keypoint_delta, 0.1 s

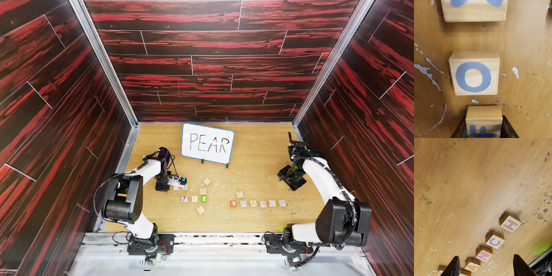R 377 775 339, 0 100 -1, 55 -1 -84, 51. L -222 872 367, -2 100 -2, 0 -2 -100, 29. Camera 891, 0 78 63, 100 0 0

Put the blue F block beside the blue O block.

R500500500497500503502500496 L501500503503500530503499472
